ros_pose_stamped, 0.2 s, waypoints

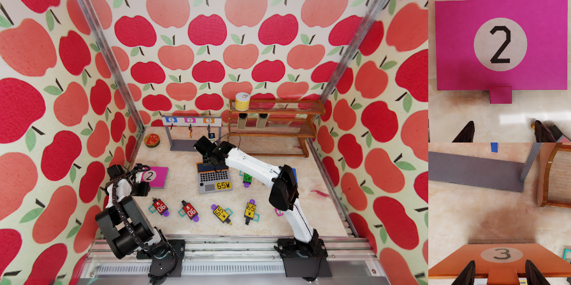R 377 80 159, 58 6 -81, 10 -99 0, 52. L 255 436 67, 41 -3 -91, -6 -100 1, 60. Camera -131 77 889, 64 0 -77, -1 -100 0
right_pose: {position: {x: 0.3774, y: 0.0801, z: 0.1594}, orientation: {x: -0.951, y: -0.048, z: -0.306, w: 0.015}}
right_gripper: {position: 0.0519}
left_pose: {position: {x: 0.2555, y: 0.4360, z: 0.0670}, orientation: {x: 0.977, y: -0.028, z: 0.209, w: 0.009}}
left_gripper: {position: 0.0601}

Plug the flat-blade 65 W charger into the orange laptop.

right_pose: {position: {x: 0.3638, y: 0.0802, z: 0.1807}, orientation: {x: -0.950, y: -0.052, z: -0.306, w: 0.017}}
right_gripper: {position: 0.0521}
left_pose: {position: {x: 0.2484, y: 0.4085, z: 0.0753}, orientation: {x: 0.973, y: -0.096, z: 0.207, w: 0.024}}
left_gripper: {position: 0.0697}
